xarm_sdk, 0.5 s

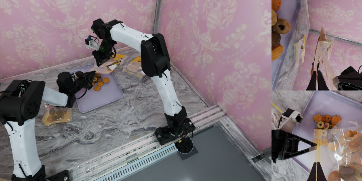R 446 -67 177, 22 42 -88, 56 -80 -24, 3. L 452 -29 122, 56 -82 -9, 26 7 96, 2. Camera -200 -9 712, 58 -25 -78, -40 -92 -1
right.set_servo_cartesian([446.1, -66.8, 177.5, -165.0, -24.0, 28.7])
right.set_gripper_position(25)
left.set_servo_cartesian([451.6, -28.5, 122.2, 95.2, 14.5, 35.5])
left.set_gripper_position(22)

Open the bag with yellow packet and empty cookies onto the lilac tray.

right.set_servo_cartesian([445.6, -74.4, 192.3, -154.2, -21.0, 24.5])
right.set_gripper_position(0)
left.set_servo_cartesian([448.9, -30.4, 115.6, 96.0, 14.7, 34.8])
left.set_gripper_position(200)
